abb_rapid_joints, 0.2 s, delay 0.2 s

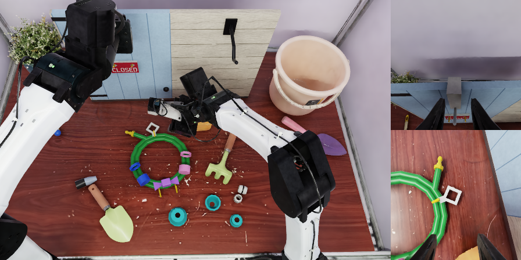R joints 32 119 90 -31 -18 -47, 403 8 84, 22 50 -84, 97 -16 16, 48. L joints -29 100 107 -30 -28 -10, 488 137 388, 93 3 -36, 2 -100 -1, 34. Camera -7 -7 861, 44 -6 -90, -2 -100 5
T_ROB_R: MoveAbsJ [32.0,118.8,89.9,-30.6,-18.3,-46.9], vmax, fine, tool0;
T_ROB_R: g_MoveTo 48.3;
T_ROB_L: MoveAbsJ [-28.7,99.8,107.4,-30.1,-27.6,-10.2], vmax, fine, tool0;
T_ROB_L: g_MoveTo 33.9;

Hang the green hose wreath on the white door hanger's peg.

T_ROB_R: MoveAbsJ [31.0,121.4,92.0,-38.0,-22.4,-46.3], vmax, fine, tool0;
T_ROB_R: g_MoveTo 49.1;
T_ROB_L: MoveAbsJ [-29.6,97.3,107.1,-32.2,-29.7,-11.5], vmax, fine, tool0;
T_ROB_L: g_MoveTo 35.0;
